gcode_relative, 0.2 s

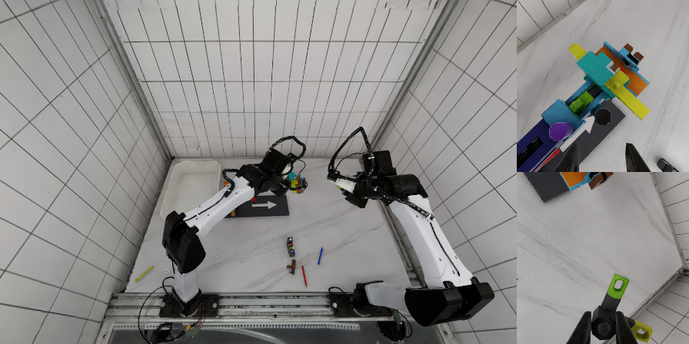R 310 -255 283, 53 12 -84, 77 -48 42, 18. L 366 -30 253, 51 -40 -76, -66 -75 -6, 32. Camera -120 61 893, 65 0 -76, 0 -100 0

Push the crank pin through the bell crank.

T1 G91 G1 X0.0 Y0.0 Z0.0 A0.0 B0.0 C0.0 S0.0
T2 G91 G1 X0.8 Y-0.6 Z-1.1 A0.0 B0.0 C0.0 S31.7
